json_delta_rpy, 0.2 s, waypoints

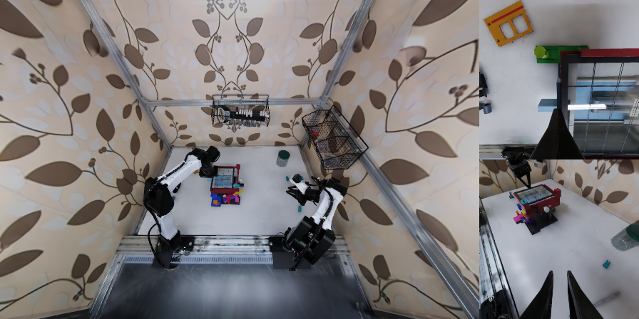R 212 -307 214, 51 65 -56, 79 -61 0, 20. L 343 129 153, 19 2 -98, -3 -100 -3, 0. Camera -140 -64 896, 64 2 -77, 1 -100 -2

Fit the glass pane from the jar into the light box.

{"right": {"position": {"x": 0.1, "y": 0.0, "z": 0.1}}, "left": {"position": {"x": -2.9, "y": -4.6, "z": -0.2}, "rotation": {"roll": -1.0, "pitch": 1.0, "yaw": -0.7}}}
